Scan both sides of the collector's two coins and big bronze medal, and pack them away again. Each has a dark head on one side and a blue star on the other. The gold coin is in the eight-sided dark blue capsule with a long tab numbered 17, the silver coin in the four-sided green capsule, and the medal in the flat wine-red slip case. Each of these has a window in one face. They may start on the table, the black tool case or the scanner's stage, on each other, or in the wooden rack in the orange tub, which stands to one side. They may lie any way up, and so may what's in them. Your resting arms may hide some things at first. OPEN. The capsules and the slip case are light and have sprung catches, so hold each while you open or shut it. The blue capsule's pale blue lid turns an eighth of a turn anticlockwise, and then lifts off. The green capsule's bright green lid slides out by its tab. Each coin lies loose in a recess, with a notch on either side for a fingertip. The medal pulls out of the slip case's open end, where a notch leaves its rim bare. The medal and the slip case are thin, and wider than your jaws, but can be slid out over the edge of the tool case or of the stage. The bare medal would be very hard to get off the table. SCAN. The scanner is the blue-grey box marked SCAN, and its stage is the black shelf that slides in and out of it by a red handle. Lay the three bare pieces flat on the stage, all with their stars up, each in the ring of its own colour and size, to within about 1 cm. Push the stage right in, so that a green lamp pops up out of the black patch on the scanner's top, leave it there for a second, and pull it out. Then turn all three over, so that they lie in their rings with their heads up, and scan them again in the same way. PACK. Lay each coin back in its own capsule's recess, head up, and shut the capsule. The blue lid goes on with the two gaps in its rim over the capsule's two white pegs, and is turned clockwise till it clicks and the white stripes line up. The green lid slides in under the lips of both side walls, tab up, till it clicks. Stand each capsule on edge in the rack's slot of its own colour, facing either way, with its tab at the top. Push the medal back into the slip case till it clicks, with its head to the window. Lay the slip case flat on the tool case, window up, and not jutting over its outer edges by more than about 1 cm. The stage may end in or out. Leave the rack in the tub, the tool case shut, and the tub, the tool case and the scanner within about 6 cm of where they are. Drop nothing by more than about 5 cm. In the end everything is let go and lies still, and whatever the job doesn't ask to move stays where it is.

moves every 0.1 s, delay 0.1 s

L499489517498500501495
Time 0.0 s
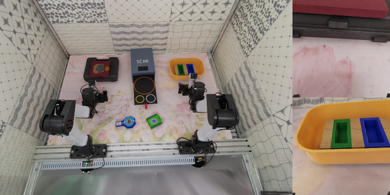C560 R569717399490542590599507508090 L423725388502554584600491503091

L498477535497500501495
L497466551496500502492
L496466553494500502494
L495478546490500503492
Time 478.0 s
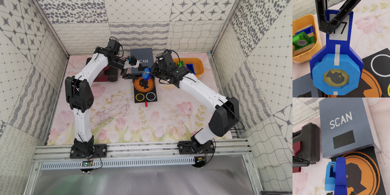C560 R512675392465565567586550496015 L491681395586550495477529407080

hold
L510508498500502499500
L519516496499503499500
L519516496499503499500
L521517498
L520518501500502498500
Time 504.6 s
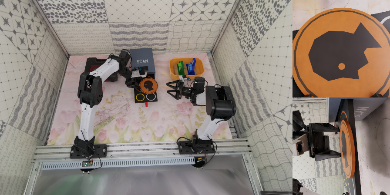C560 R534708384407517534515599494074 L494714396568572487483498401067

L515502501501502498500
L509503502
L505503503
L503504503
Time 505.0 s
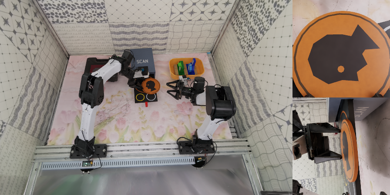C560 R534708384407517534515599494074 L497713395568572488482500402067

L503504503
L503504503
L503504503
L502504503
L501504503
L500504502
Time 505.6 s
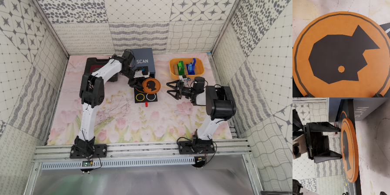C560 R534708384407517534515599494074 L498713396569571487482500402067

L499504501
L499504501
L499504501
R499499502 L494491502
R497499503500499500500 L490478502
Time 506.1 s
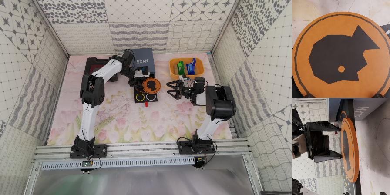C560 R534709384407517533515599494074 L498713396569571487482499402067

R498499503 L482468503500498501500
R499499504 L478461502
R500497504 L477465501
R500497504 L475468500501498500500
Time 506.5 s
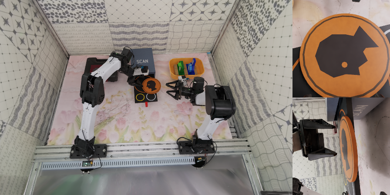C560 R534709383407517533516599493074 L494709398569572487483499401067

R500497504 L477473498502498499500
R500497504 L478474496
R500497503 L479473496502498499500
L482470496503498498500
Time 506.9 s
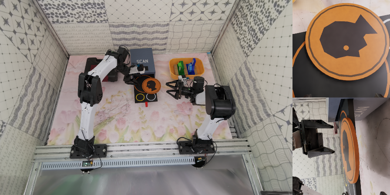C560 R534708384407517533516599494074 L489709399568572487485497401067

L484470495503499498500
L485470495503499498500
L485471495503499498500
L485471495503499498500
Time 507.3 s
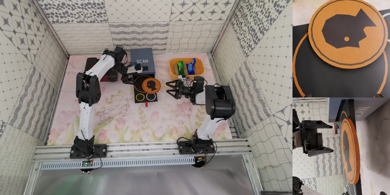C560 R534708384407517533516599494074 L486708399568572488486497401067

L488471494503499498500
L491471493503500498500
L494472493503500498500
L494473493503500498500
